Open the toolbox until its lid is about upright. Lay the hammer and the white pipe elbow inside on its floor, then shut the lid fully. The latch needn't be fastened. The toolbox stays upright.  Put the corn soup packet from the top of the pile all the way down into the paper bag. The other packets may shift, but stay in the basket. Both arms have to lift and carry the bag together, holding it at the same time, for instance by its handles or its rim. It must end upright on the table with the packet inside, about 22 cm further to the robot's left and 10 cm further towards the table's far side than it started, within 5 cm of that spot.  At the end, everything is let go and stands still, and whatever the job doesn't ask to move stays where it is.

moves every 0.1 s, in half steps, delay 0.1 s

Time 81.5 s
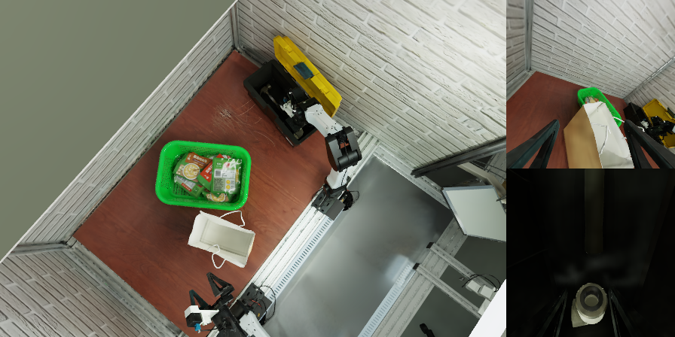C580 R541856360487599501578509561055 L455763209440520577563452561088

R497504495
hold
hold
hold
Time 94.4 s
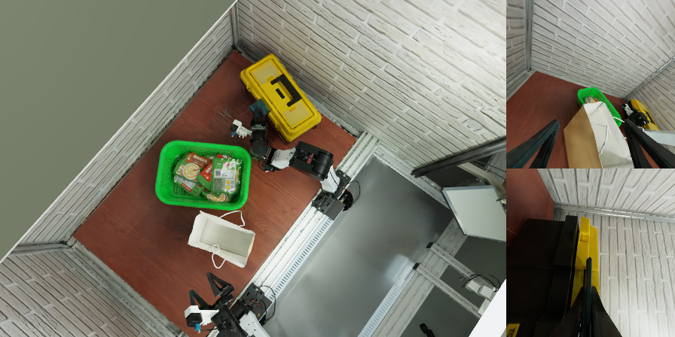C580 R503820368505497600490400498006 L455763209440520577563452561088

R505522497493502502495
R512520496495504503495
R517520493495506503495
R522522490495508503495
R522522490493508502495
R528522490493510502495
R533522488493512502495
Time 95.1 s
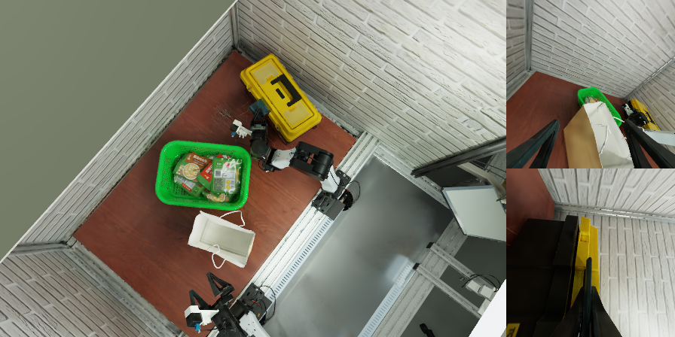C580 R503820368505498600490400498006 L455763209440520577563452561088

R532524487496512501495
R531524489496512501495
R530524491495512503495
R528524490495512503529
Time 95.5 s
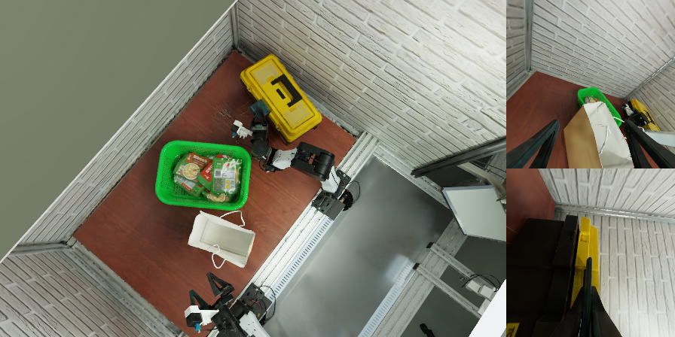C580 R503820367504498600490401498006 L455763209440520577563452561088

R528524490495512503529
R523518493496512501520
R505496497
R500490500
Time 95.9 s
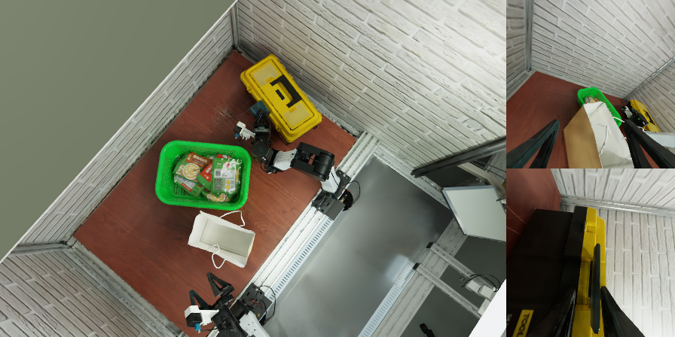C580 R507825366509501600490401502033 L455763209440520577563452561088

R499488502
R499488504
R499488504
R497488501
R497488501
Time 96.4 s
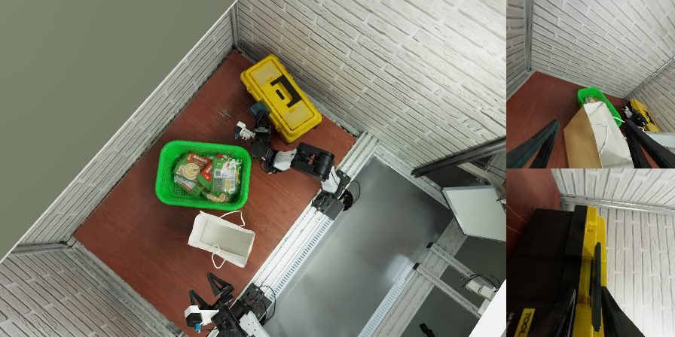C580 R507824366510501599490400502033 L455763209440520577563452561088

R497490501
R497492501
R497494501
R498494499
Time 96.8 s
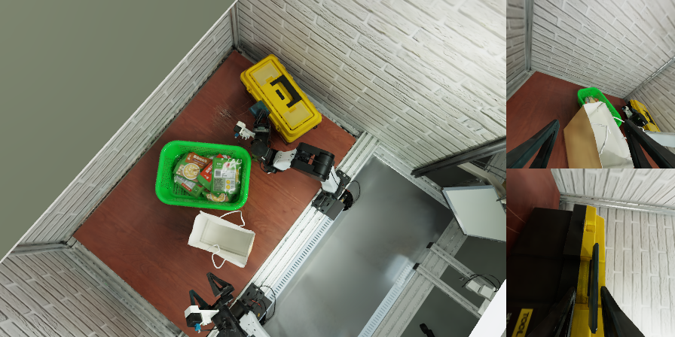C580 R507824366511501599490401502033 L455763209440520577563452561088

R498494499
R498494499
R497494501
R497494501
R498496499
R498496499
hold
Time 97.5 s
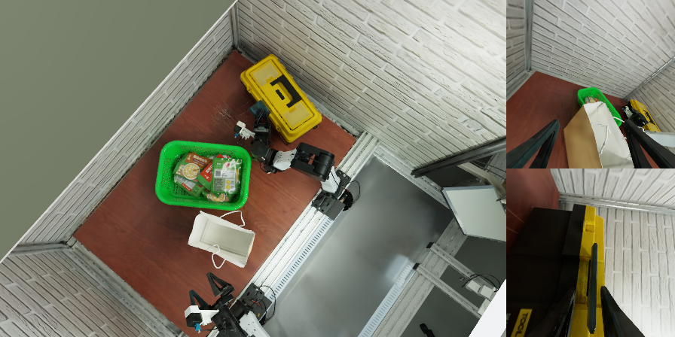C580 R507824366511501599490400502033 L455763209440520577563452561088

hold
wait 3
R496502480
R495502458
R494502441
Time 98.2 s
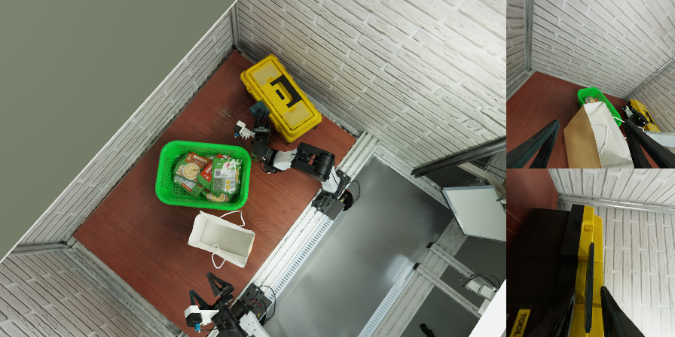C580 R507823365510500599491400501033 L455763209440520577563452561088

R498504430
R507508460496496501500
R516510490491490503500
R498512514486488504500
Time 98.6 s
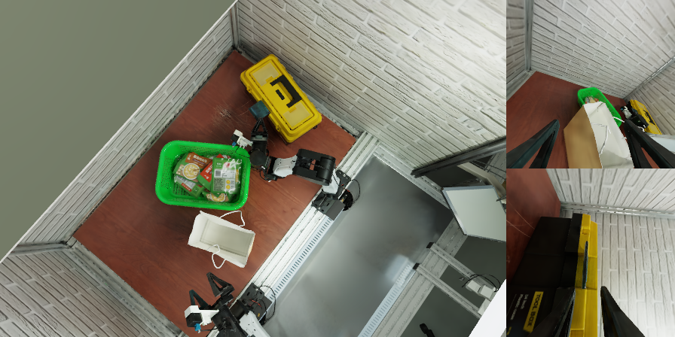C580 R504821357506500600493400501033 L455763209440520577563452561088

R473518525483484501500
R448526523481484494500
R435526519482482492500
R425522515483480494500
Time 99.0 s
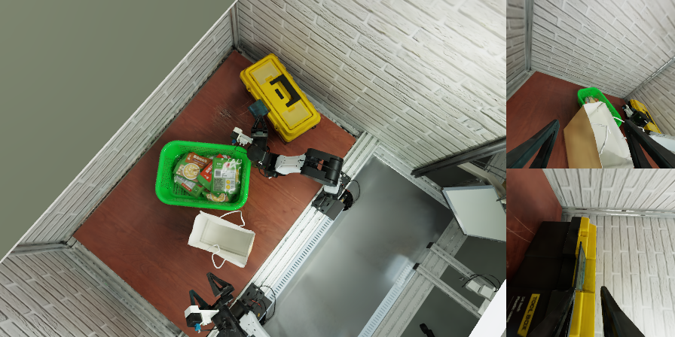C580 R502819360503506600496400506033 L455763209440520577563452561088

R422522514484480492500
R414524518480480489500
R413530520478482482500
R436538515479486480500
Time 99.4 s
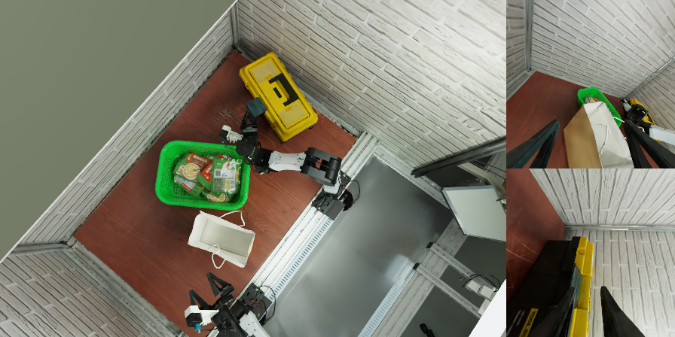C580 R489815362493511599498401511033 L455763209440520577563452561088

R453544529471486472506
R465546541464484463506
R473544544456480460511
R483550532452478459508
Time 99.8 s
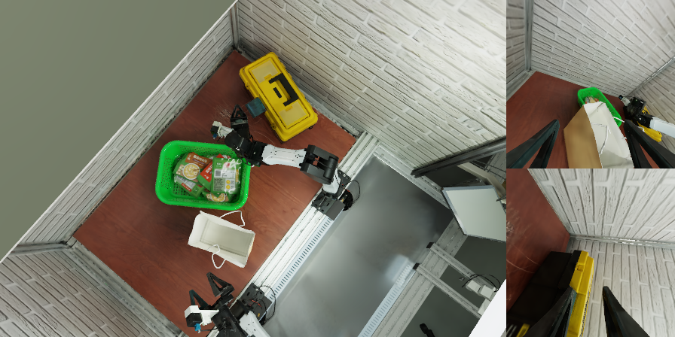C580 R480812367487521597491402520040 L455763209440520577563452561088

R493562508446476459511
R498566493442476458508
R504558482441476462512
R511554478439478463508
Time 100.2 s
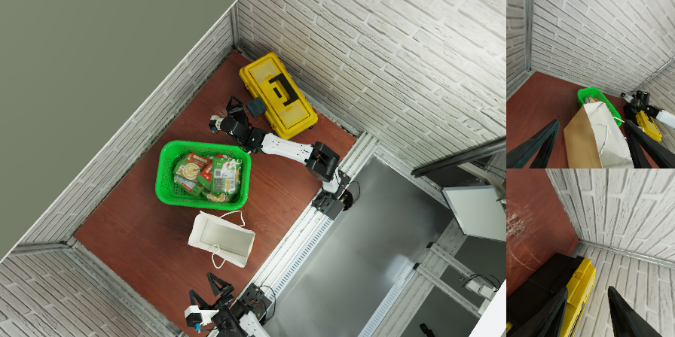C580 R478810371480541589477410537054 L455763209440520577563452561088

R521552473436480464511
R529552470436480464508
R540550463434482464512
R549550455434482464508
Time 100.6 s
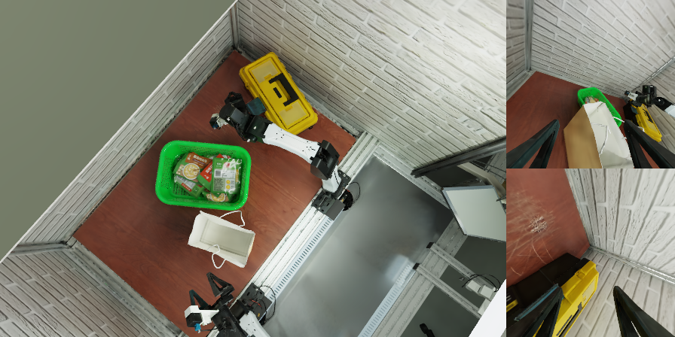C580 R479805370476565572465425555071 L455763209440520577563452561088

R562554453432484463511
R573560452430484462508
R580570455433486461510
R577576458439486463506
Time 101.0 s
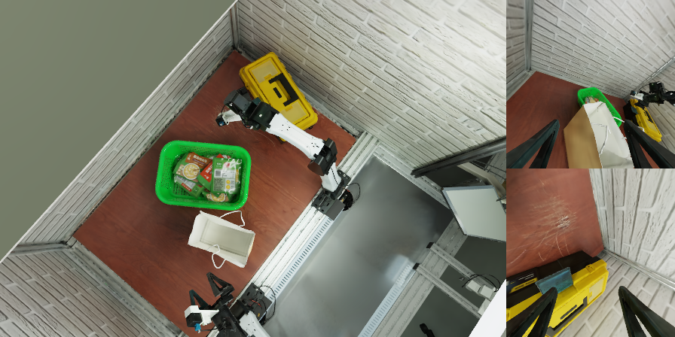C580 R486802368477580556457440568083 L455763209440520577563452561088

R569578457446488465500
R549568461457490471500
R536562468464490475500
R530558474469492479500
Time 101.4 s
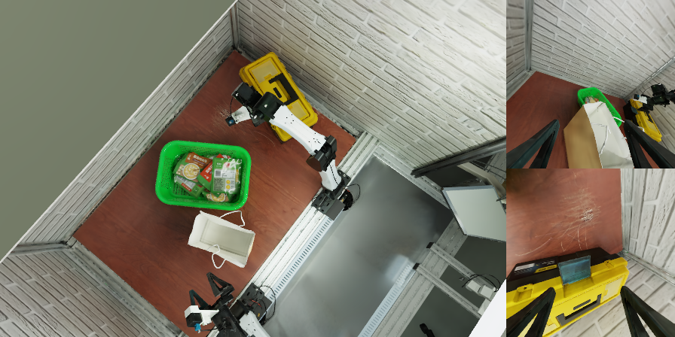C580 R495806365484591539450458576087 L455763209440520577563452561088

R530558478472494482500
R529556482474496483500
R527558483474496483500
R527558482475496481500
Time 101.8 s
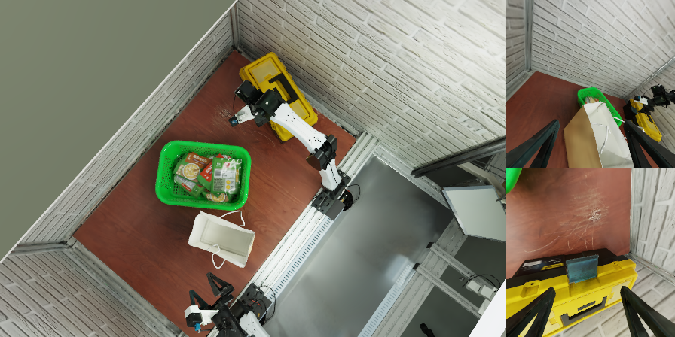C580 R497808365485593533448464578087 L455763209440520577563452561088

R528560480473496480500
R525560481475496481500
R521556482478496482500
R516552482480496483500
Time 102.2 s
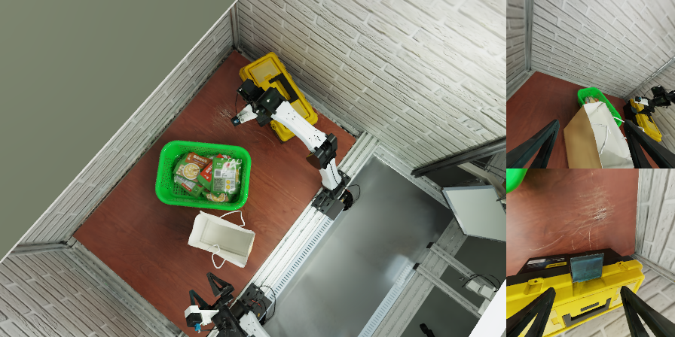C580 R499809364486595529447468579087 L455763209440520577563452561088

R514550482482496484500
R514550482482498484500
R514548482482498484500
R513544485484498486500
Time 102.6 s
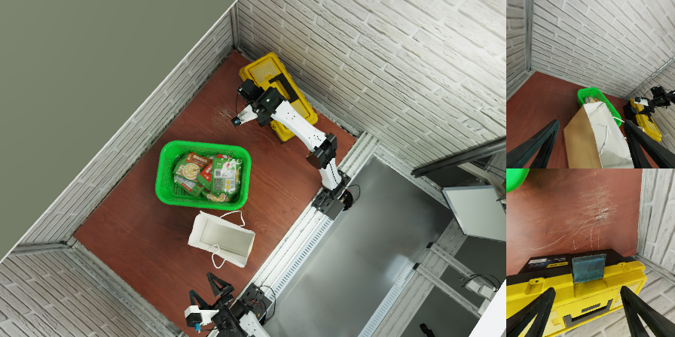C580 R500812364489596526446472579087 L455763209440520577563452561088

R510530489489498490500
R508512494495500496500
R505498497
R502494501
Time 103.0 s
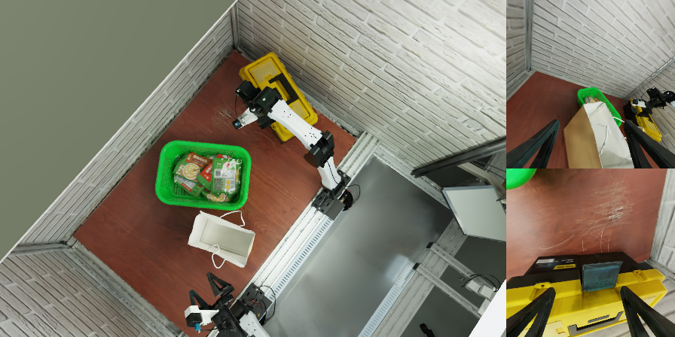C580 R501816362494598521444479580087 L455763209440520577563452561088

R499492502
R499492502
R497492501
R499492502
R499492502
R499492502
R500492500
R499492502
R492498512501502503500
R484506522503506503500
R479514531503510503500
R474530535502512501500
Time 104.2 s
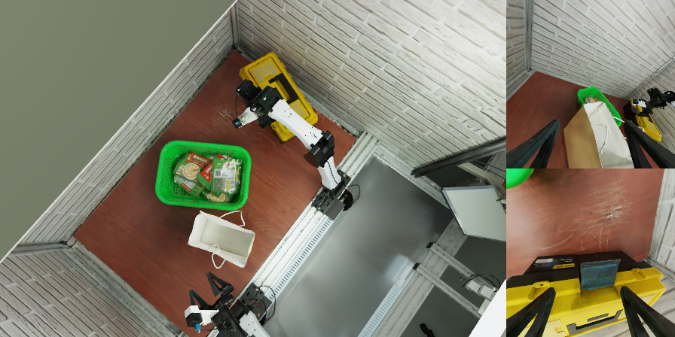C580 R501815363492597522445477580087 L455763209440520577563452561088

R476552534499510497500
R482564530499508496500
R487560525499506496500
R491558520499504496500
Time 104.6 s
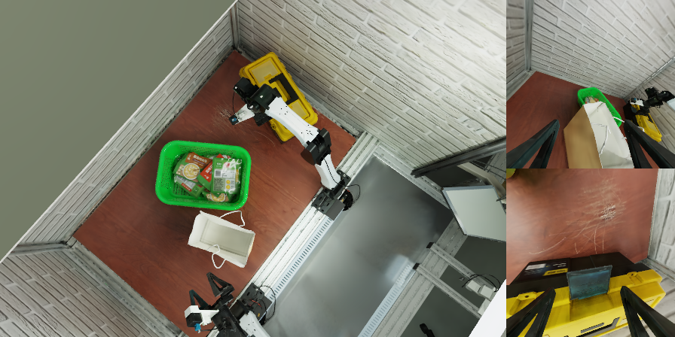C580 R498820367492597523448476582087 L455763209440520577563452561088

R492546516
R496540513
R496532511499504496495
R497532509499504496495
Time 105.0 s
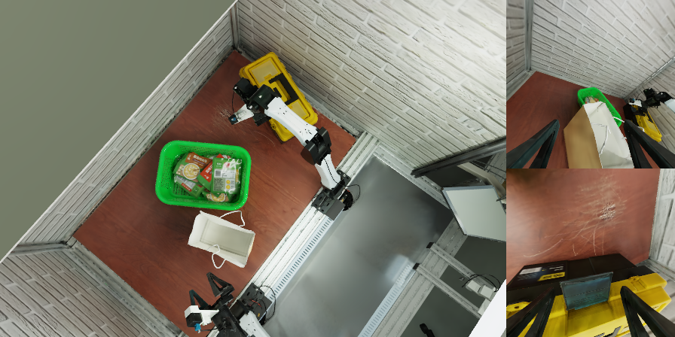C580 R497822368491597524448475582086 L455763209440520577563452561088

R500532506498502493490
R500530506498502493490
R500524506497502495490
R501518504499502496490
